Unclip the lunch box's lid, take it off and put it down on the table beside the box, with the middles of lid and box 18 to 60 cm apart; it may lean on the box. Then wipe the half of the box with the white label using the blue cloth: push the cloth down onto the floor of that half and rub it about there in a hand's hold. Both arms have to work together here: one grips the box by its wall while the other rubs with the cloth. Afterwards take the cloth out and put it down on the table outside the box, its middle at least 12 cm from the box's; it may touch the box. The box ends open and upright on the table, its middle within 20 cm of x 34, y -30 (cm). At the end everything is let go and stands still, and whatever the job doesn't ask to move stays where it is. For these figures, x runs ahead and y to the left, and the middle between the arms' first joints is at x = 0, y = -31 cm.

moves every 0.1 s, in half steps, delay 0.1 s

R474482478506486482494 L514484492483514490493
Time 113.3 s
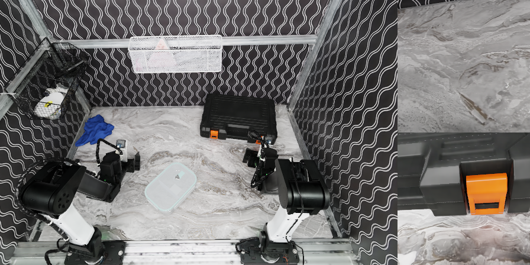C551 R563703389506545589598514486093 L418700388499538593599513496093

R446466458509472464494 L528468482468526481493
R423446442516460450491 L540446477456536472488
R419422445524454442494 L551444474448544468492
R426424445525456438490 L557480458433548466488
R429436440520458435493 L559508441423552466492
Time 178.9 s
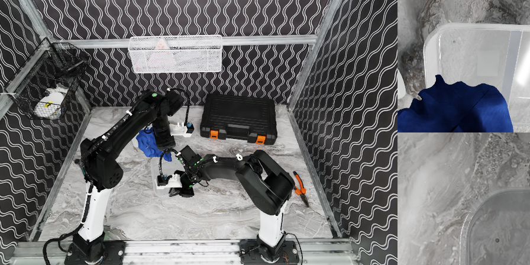C551 R468705339436575481475503597006 L465677375501600499528499404052

L502490501
L502492499
L502492501
L500494500
L500494500
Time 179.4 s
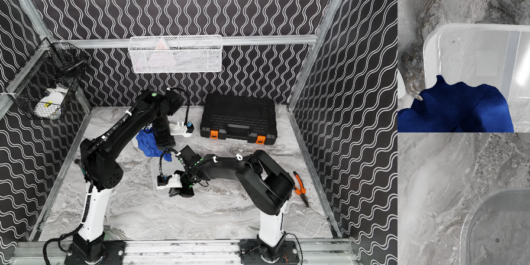C551 R468705339436575481475503597006 L465677375502600500528499404052

L500496500
hold
hold
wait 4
L500524500499500502490
L498544499497500505490
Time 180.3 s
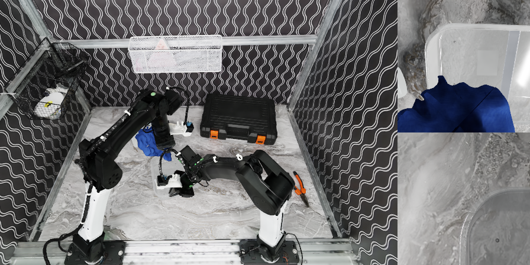C551 R468705339436575481475503597006 L465676375502600500528500404052

L497562497496502509490
L499566502498502509490
L502566508501500512490
L503568512502500516490
L505572513503500518490
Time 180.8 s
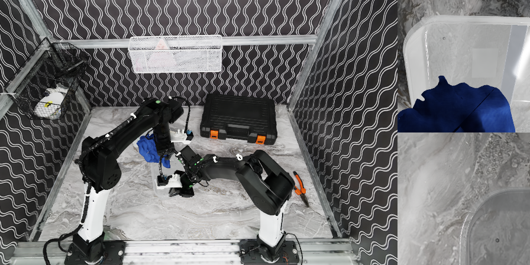C551 R468705339436575481475503597006 L463686373498600496528497404052

L504584509497500521490
L500578506495500520490
L497580505493498520490
L495574503495498520490
L497560503496498516490
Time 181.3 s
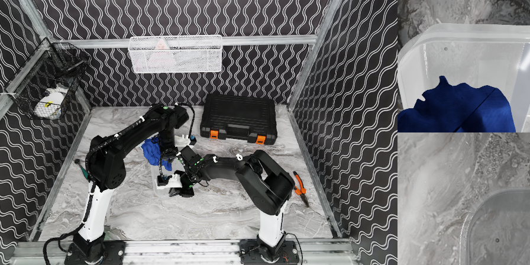C551 R468705339436575481475503597006 L465694374492600496528499404052

L496564501494500516490
L496562501494500516490
L495564503496500516490
L495558503496500516490
L493556506498500515490
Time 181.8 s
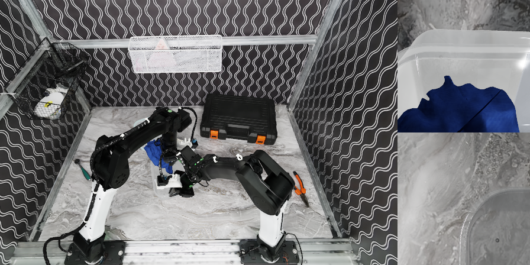C551 R468705339436575481475503597006 L465698374489599494528498404052

L492558508498500515490
L492560508498498515490
L492562510498498515490
L490562511498498515490
L490558511500500515490
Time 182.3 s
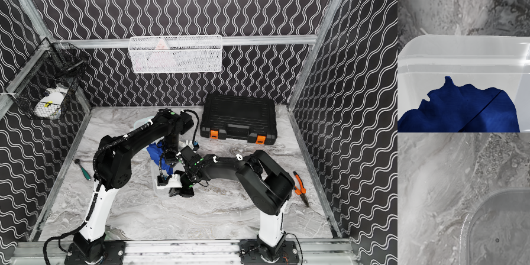C551 R468705339436575481475503597006 L466700373487599494527497404051

L490558511499500513490
L490558511497500513490
L488556509497500513490
L490556509497500513490
L490556509497500513490
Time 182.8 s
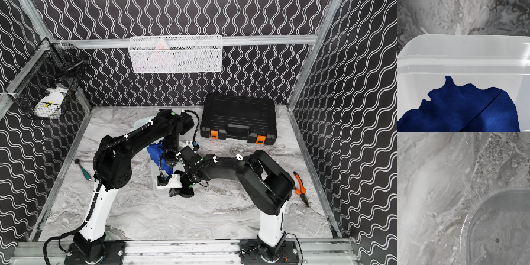C551 R468705339436575481475503597006 L466701373486599494527498404051

L490556509497498511490
L490556509494498510490
L490554509494498510490
L490554509494498510490
L490554509494498510490
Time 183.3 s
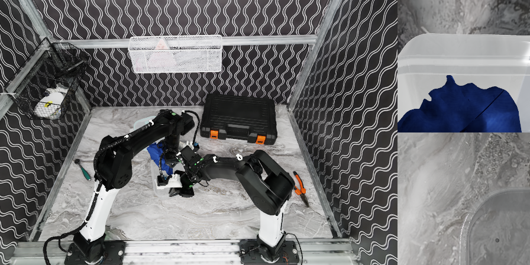C551 R468705339436575481475503597006 L466701373485599495527499404051

L492554508496498509490
L492554508496498509490
L492554508496498509490
L490554509496498509490
L492554508496498509490
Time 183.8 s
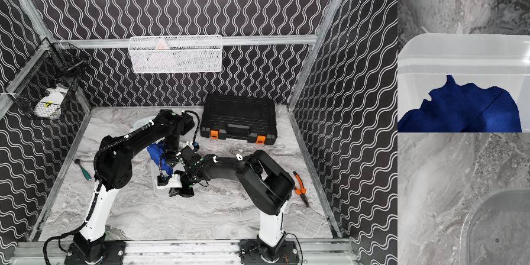C551 R468705339436575481475503597006 L466701373484599495527499404051

L492554508496498509490
L492554508494498510490
L492554508496498509490
L492554508496498509490
L492554508496498509490
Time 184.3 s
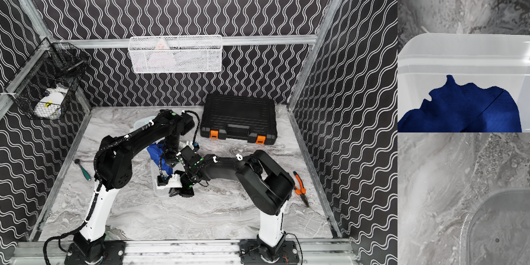C551 R468705339436575481475503597006 L466701373484599495527499404051

L492554508496498509490
L492554508496498509490
L492554508496498509490
L492554508496498509490
L492554508496498509490
L492554508496498509490
L492554508496498509490
L505558511495498512490
L520562513495498514490
L531564517495498512490
